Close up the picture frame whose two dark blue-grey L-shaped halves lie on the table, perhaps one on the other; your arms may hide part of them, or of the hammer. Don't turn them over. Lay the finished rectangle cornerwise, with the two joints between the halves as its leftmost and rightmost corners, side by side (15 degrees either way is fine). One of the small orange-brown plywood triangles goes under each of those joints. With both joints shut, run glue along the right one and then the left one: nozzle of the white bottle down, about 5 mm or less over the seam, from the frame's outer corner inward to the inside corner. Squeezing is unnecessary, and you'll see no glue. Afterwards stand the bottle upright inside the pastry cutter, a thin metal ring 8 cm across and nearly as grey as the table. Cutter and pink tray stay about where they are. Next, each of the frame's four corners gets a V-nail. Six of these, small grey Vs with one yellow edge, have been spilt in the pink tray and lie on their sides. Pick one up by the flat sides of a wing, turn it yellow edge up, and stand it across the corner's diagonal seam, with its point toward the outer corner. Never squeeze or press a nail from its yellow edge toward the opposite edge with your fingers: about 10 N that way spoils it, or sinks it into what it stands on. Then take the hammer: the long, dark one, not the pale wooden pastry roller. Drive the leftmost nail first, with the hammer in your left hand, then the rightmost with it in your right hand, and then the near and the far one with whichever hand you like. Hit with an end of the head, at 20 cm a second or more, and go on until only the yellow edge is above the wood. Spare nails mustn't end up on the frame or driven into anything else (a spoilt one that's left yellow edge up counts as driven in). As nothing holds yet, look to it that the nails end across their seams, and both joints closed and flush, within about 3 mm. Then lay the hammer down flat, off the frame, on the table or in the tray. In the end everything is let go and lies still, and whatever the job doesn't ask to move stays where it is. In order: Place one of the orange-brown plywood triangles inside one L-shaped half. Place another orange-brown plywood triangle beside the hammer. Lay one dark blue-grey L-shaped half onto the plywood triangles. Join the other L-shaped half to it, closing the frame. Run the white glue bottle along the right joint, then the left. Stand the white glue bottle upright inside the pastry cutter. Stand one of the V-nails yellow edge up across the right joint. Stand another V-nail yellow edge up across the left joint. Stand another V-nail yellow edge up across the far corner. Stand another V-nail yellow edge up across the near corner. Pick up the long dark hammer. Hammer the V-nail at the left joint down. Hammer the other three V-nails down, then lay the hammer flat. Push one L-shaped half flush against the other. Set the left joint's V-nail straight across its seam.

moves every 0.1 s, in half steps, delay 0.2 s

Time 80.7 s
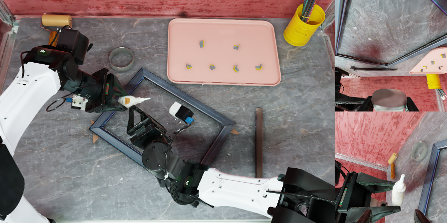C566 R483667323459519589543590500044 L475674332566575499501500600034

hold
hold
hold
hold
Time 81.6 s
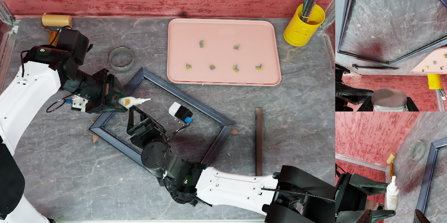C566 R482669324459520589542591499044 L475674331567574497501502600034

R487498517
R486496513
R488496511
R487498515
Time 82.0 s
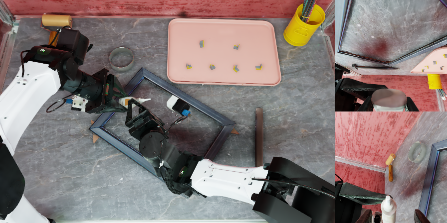C566 R481670329459520589541591499044 L475674331567574497501502600034

R489500516
R489500516
R493500510
R495498505
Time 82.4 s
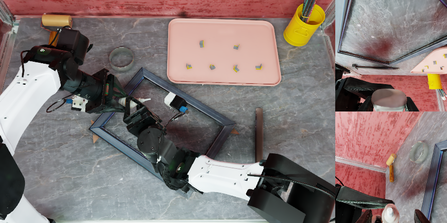C566 R480671332459520589541591499044 L475674331567574497501502600034

R496498501
R496496499
R498496499
hold
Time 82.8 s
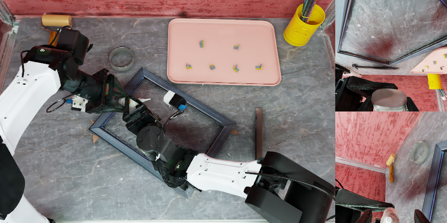C566 R479671333459520589541591499044 L475674331567574497501502600034

hold
R498498499500500500464
R498498499499500502464
R498498499499500502481
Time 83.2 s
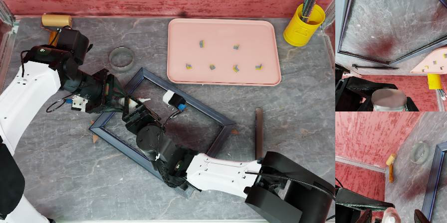C566 R479671333459520589542591500035 L475674331567574497501502600034

R500500500499500502492
R500500500499500502492
R501500498499500502492
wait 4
L500500500500500500520
L500500500500500500520
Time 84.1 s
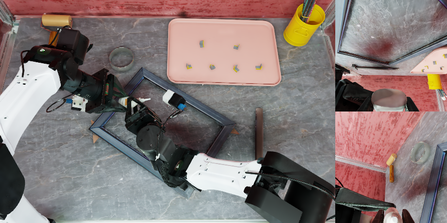C566 R479671333458519589542591500017 L475674331567575498501502600034

L500500500500500500513
hold
hold
hold
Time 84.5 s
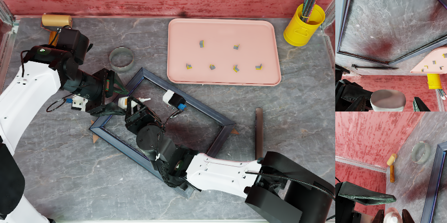C566 R479670333458519589541591500017 L475674331567574498501502600053

R505500491 L478478498
R507498483 L459456499
R490498507504496485490 L426460498
R471492535509492469490 L407480490
R444490573514488452490 L402514478492504500500
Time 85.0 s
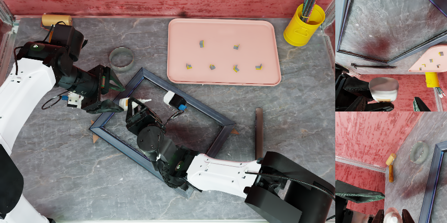C566 R479672332459520589542591499017 L472670333567575500500500600054

R428502600516484438490 L410532474492508498500
R436526615515480425490 L432536476492510498500
R445544613513478416490 L449532475495510496500
R455552608514474415490 L476522474495508496500
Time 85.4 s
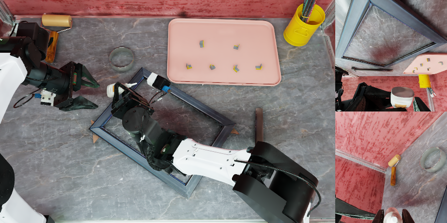C566 R469667344457519588555583508017 L455670334565576502497500600054

R459552607514472415490 L493514475495508496500
R473556602512470414490 L502508478493506496500
R481558603512468416490 L504506480493504496500
R497564597512466416490 L505506481491502495500
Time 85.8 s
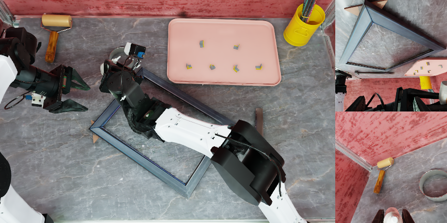C566 R461670363456526586578559521017 L449673334566576501500499600054

R507570593511464418490 L505506481491502495500
R514572575509466426490 L505506483493500496500
R516568559507468433490 L505504489495500496500
R514558537503474447490 L504500495
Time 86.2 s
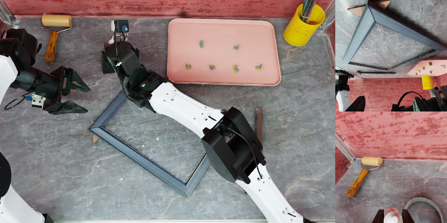C566 R460675381455534583589528536017 L450673332566575499501500600054

R509546526502478457490 L502496501
R505534510500484471490
R506526502499490481490
R506522500498494487490
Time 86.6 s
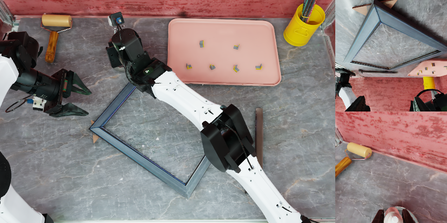C566 R462681389455542579588506547017 L450674331567574497501502600054

R506516502498496491490
R506514502498498493490
R505512504500498494490
R505510504
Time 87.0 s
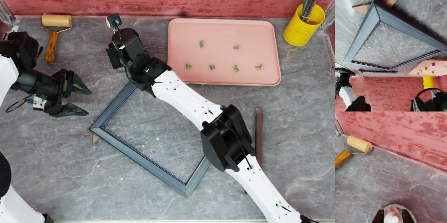C566 R462683389455544578587502549017 L450674331567574498501502600054

R505506504
R503502503
hold
hold
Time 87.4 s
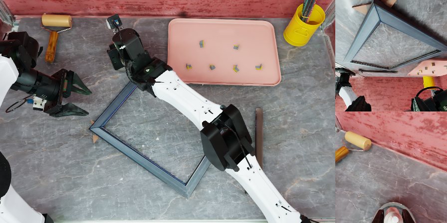C566 R463684389456545577587500550017 L450674331567574498501502600054

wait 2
R500524500
R500542500
R500558500
R501564498
R500550500
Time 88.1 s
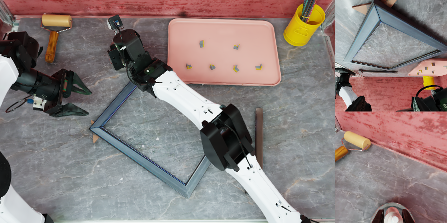C566 R463686389456545577587500550017 L450674331567574498501502600054

R500536500
R498524501
R499522502
R500526500
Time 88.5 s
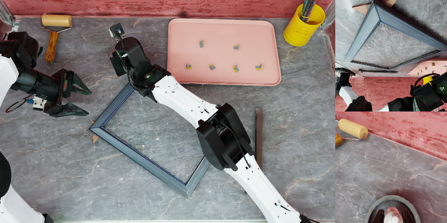C566 R463694389456546577587499550017 L450674331567574498501502600054

R501532498
R502534499
R501532498
R501526498
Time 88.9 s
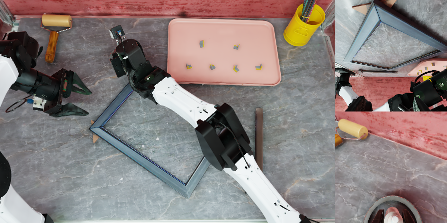C566 R463696389455545577587499550017 L450674331567574498501502600054

R502520499
R502514499
R501512498
R503512497
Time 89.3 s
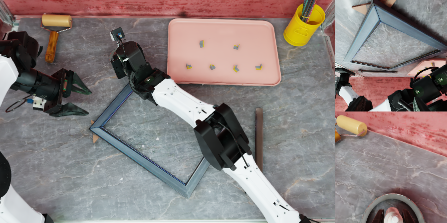C566 R463698389456545577587499550017 L450674331567574498501502600054

R503514497
R501512496
R500500500
hold
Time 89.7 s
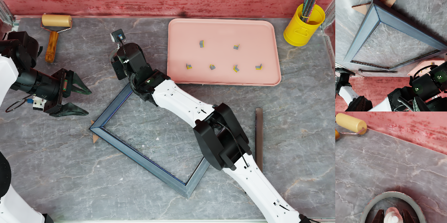C566 R463699389455545577587499550017 L450674331567574498501502600054

hold
R501502498498500501529
R501500498498500501529
R501500498498500499520
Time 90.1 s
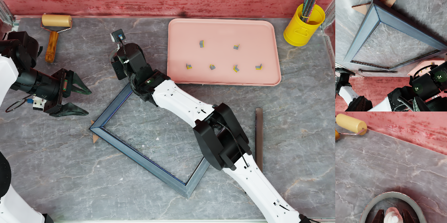C566 R463699389455545577587500550021 L450674331567574498501502600054

hold
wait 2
R503464497
R504432493
R511398482
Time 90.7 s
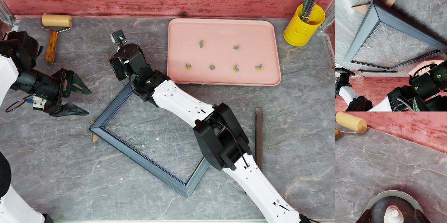C566 R463700389455546577586499550044 L450674331567574498501502600054

R516360471
R537340465506504508500
R554340465510506509500
R593372473508512509500
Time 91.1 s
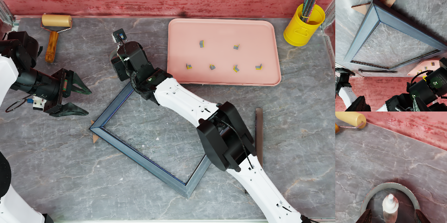C566 R466695386457550575586499550044 L450674331567574498501502600054

R627402486506518508500
R653422496507524506495
R660422500507526506495
R654420498510526507495
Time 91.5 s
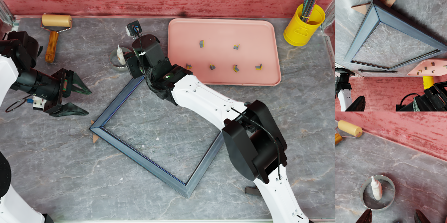C566 R481682379461552576589499546043 L450674331567574498501502600054

R647418496512524510500
R645430494512524508500
R645444494510522507500
R646464492509522505500
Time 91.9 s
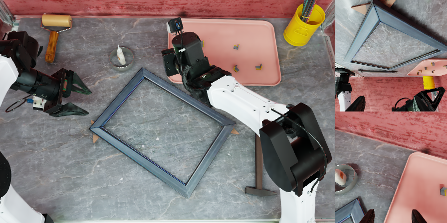C566 R509677378473553580595499533038 L450674331567574498501502600054

R644476491509520505500
R640488490509518505494
R638496491510516503494
R635504493512516501495
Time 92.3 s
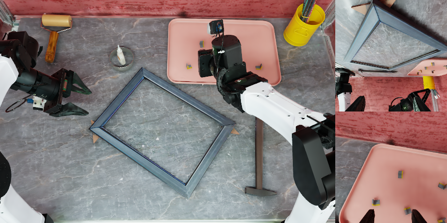C566 R535678376485554583598500518037 L450674331567574498501502600054

R633508494512516501500
R631510494513514499500
R632510496515514500500
R610504500515510498500
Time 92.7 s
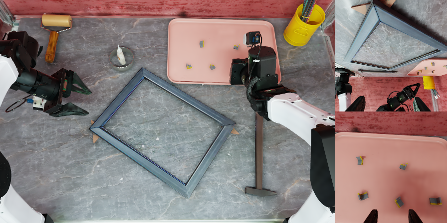C566 R560686373496557582600501504031 L450674331567574498501502600054

R588504504515506498500
R541510510513500498500
R512526510511496497500
R494526507507494496500
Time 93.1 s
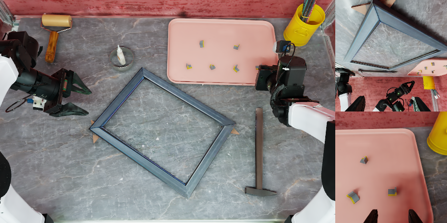C566 R580691371504555583600502494031 L450674331567574498501502600054

R493512504505494497500
R491492508507494498500
R493484509507494496500
R494488507507496496500
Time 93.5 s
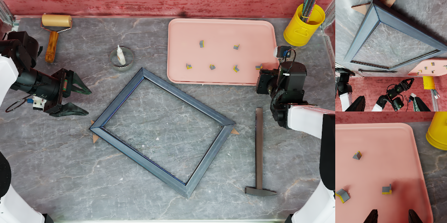C566 R581696371504554584600502495031 L450674331567574498501502600054

R494490507505496497500
R495492505
R496496501
hold
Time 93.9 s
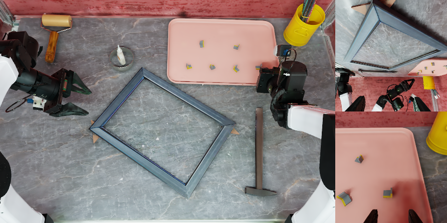C566 R581695372503552585600501496031 L450674331567574498501502600054

hold
hold
hold
R500516515
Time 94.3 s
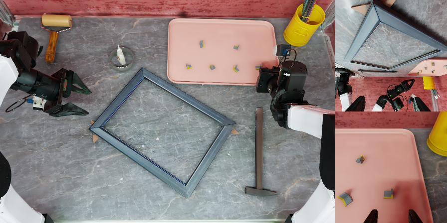C566 R581694372503552585600500497031 L450674331567574498501502600054

R501530525496500499500
R501540534494500500500
R500536535
R501522527
R500518523498500499500
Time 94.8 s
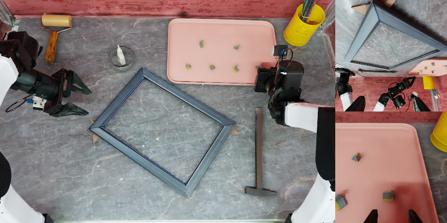C566 R581699375503554584600500497031 L450674331567574498501502600054

R500514521
R500512523
R500512521498502499500
R501514519
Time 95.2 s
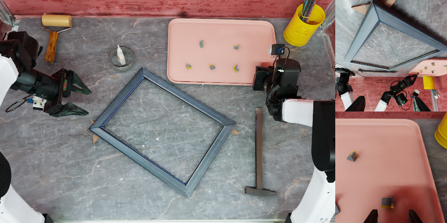C566 R581702378503555583600500497031 L450674331567574498501502600054

R503514520
R504514514
R504512509
R502506507
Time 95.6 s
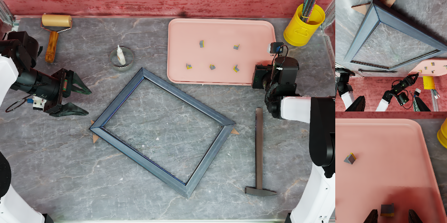C566 R581704380503555583600500497031 L450674331567574498501502600054

R502504507
R504504507
R504504507
R503504505
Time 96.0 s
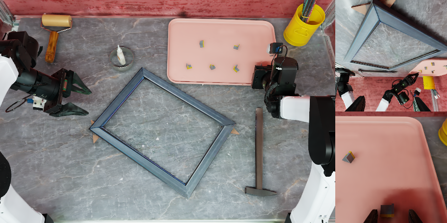C566 R581705380503555583600500497031 L450674331567574498501502600054

hold
hold
hold
R502502499498500501491
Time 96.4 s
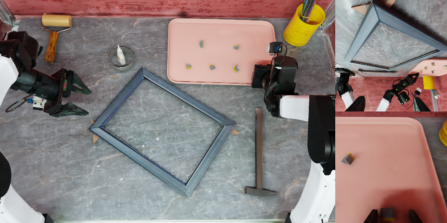C566 R581705381502555583600500497031 L450674331567574498501502600054

R502502499498500501491
R501502498498500501482
R499502498498500501485
R498502499500500500488
R498500499500500500492
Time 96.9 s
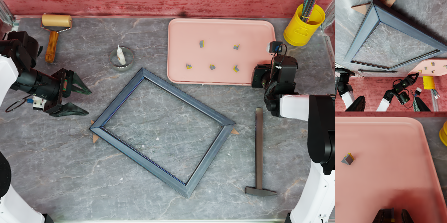C566 R581705381503556583600500497011 L450674331567574498501502600054

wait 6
R500462500
R501426498
R494408486493494496498
R486394477488488492498
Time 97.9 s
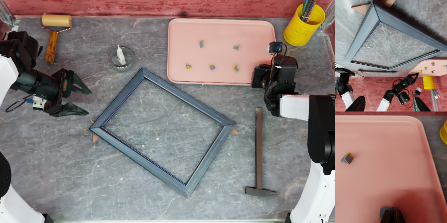C566 R581705381503557582600500497002 L450674331567574498501502600054

R472418459473478484498
R460456437459470478498
R449492415446462472498
R446508404438460470498
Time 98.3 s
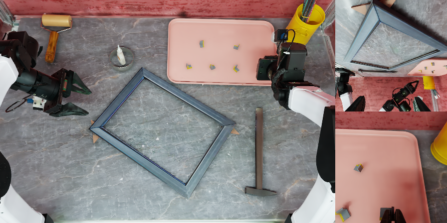C566 R580691379502561579600496500002 L450674331567574498501502600054

R448506398438458470498
R452496399438458470498
R455490396440458470498
R460488393440458468498
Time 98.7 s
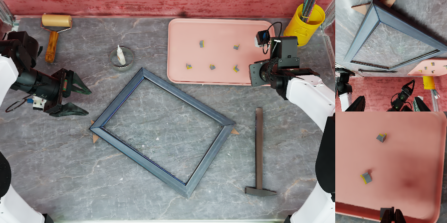C566 R571692369498581559597487521002 L450674331567574498501502600054

R463494390438460468498
R466502384435460465498
R470508385433460464498
R474516380429460463498
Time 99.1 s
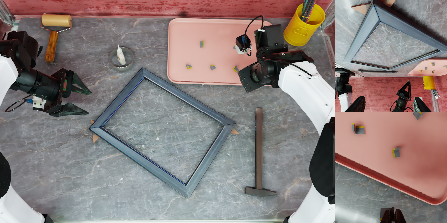C566 R563687359500592538588482543002 L450674331567574498501502600054

R477514377427462465498
R479506377429462465498
R480502380429462463498
R483498379429460463498
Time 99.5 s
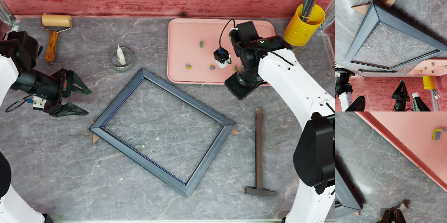C566 R555688348509599513576485563002 L450674331567574498501502600054

R492510396438468468498
R501520411447474474498
R512528435462484481498
R516530457473490486498
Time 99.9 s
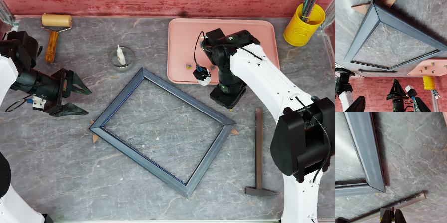C566 R547690337522597491561493579002 L450674331567574498501502600054

R516524471482494491498
R516524473484496491498
R516520473485496494498
R516514473485496494498
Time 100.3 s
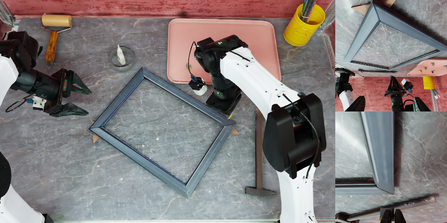C566 R547694334526595485558497581002 L450674331567574498501502600054

R514508473485496494498
R513504475487496494498
R514504473485496494498
R514504473485496494498
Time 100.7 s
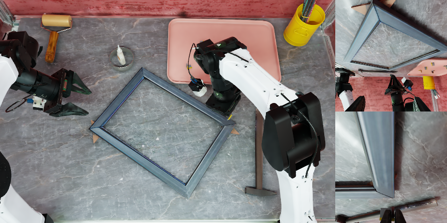C566 R547695334526595484558497581002 L450674331567574498501502600054

R513502475487496494498
R512502479489496495498
R509498484493498496498
R505498491
R501498496
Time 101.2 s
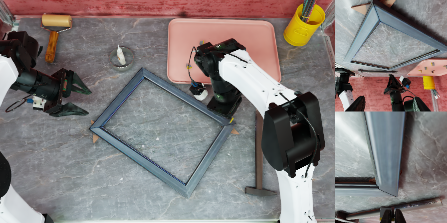C566 R548696332529594481557500582002 L450674331567574498501502600054

hold
hold
hold
hold
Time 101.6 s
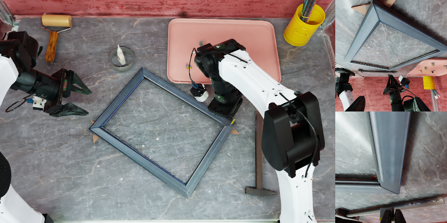C566 R549696331530593479557500582002 L450674331567574498501502600054

R500508500
R502514501
R502520501
R500520508
R497518510
R497518512
R497520512
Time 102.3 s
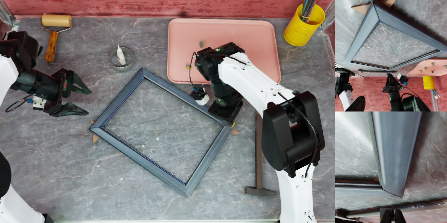C566 R550698329530593477557501582002 L450674331567574498501502600054

R496516513
R497512512
R497510512
R497508510
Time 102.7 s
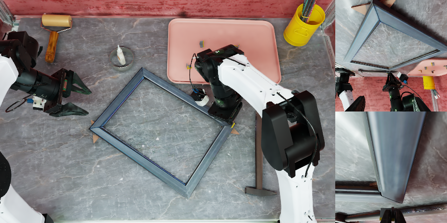C566 R550700329530593478557501582002 L450674331567574498501502600054

R497506510
R498506508
R498506508
R499504504
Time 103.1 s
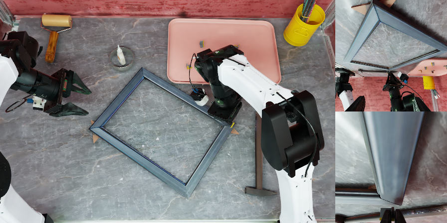C566 R549701330530593479557501582002 L450674331567574498501502600054

hold
hold
hold
hold
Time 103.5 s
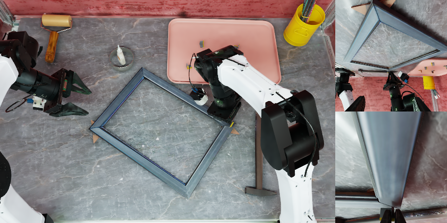C566 R549701331530593480557500582002 L450674331567574498501502600054

R500498500500500500516
R500498500500500500516
R500498500498500499512
hold
hold
